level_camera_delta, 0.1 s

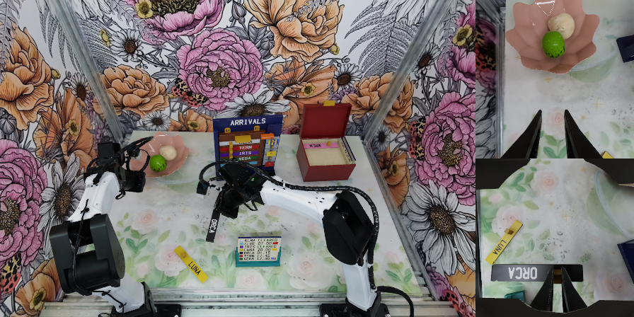R -54 777 441, -55 83 11, 17 -2 99, 11. L -327 744 522, 5 85 53, 99 1 -10, 29. Camera 887, 1 76 65, 100 -2 0

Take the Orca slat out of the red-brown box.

R468518447499450499489 L500500500500500500501
